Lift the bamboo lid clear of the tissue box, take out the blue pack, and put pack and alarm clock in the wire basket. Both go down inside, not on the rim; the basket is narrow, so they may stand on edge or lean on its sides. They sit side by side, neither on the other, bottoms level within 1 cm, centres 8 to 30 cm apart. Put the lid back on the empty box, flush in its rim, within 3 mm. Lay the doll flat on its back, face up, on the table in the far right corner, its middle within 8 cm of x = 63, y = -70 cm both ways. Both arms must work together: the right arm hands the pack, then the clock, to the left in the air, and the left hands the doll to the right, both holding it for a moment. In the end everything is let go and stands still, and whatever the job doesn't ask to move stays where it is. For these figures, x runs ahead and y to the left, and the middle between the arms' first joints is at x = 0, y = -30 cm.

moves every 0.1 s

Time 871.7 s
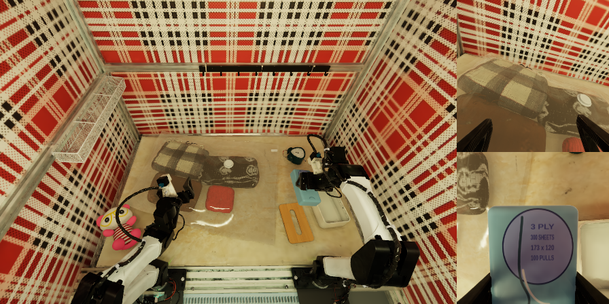C551 R580684357478590538597522503075 L453680360505513599594467500087

R472471505504509506490 L519488488494502488494
R470472506504509506490 L521491487492502488494
R462471507504509507490 L527484484493503487500
R471474507504508506490 L521483488496502489500
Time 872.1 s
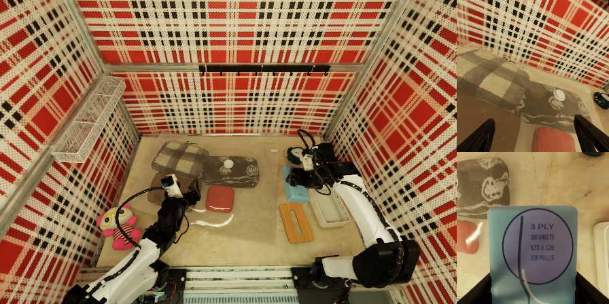C551 R569679359474588539596528500075 L463675356514516598590456494081

R473475509503509507490 L518484488495501488500
R471473511504509507490 L519485487495501488500
R463470512505509508490 L526479484495503486500
R470472510505507507490 L520480487497502488500
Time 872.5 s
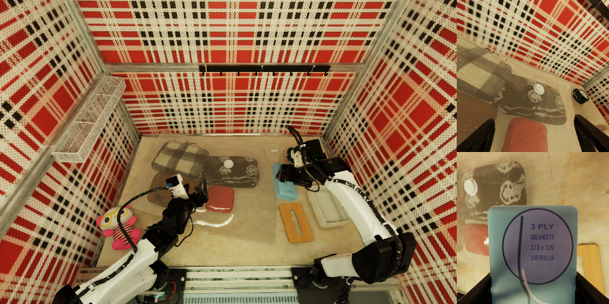C551 R558676360470587539594534496075 L473670351523518596583445491081

R471471511505509508490 L518480488497501488494
R469470513506509508490 L520480487496501487494
R462468514506509509490 L526475485496502486500
R469470512507507508490 L519478489497501488500
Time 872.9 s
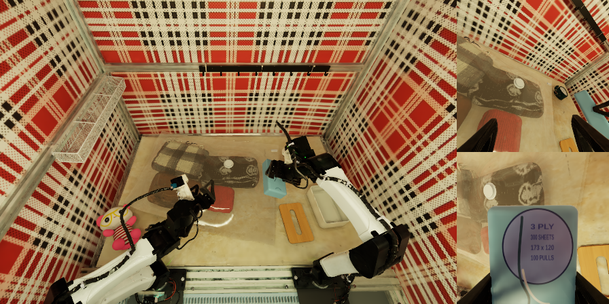C551 R547673362466585539591540492075 L482663346531517593575435487076

R470470514507508508490 L518481491497500488500
R469469514506509508490 L520483490496501488500
R461466516507509510490 L526478488497502487500
R469468514507508509490 L520479491498501489500
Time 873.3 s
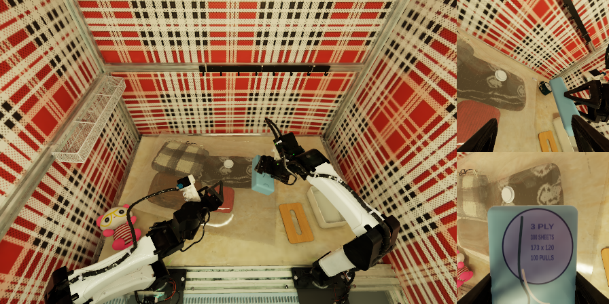C551 R536669364463583541588545488075 L491658341539517591566427485076

R470468513507508509490 L516480496498500490500
R471468513507508509490 L514483499498500491500
R469467513507508509490 L515484499498500491500
R473469512507507508490 L515485498499501492500
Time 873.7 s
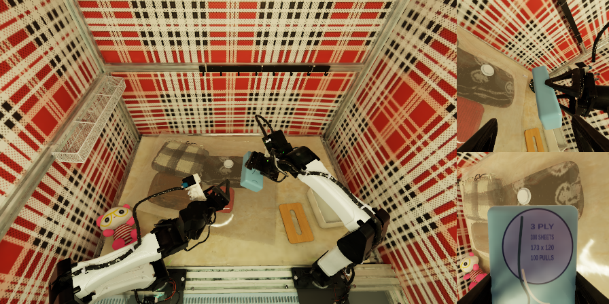C551 R526666366460581543585550484075 L497655340542516589560422486076

R481471511507507507490 L510485499499500493500
R485472511507506506490 L507486503500499494500
R487473510507506506490 L505486506501498495500
R488473509507505506490 L504489507501498496500
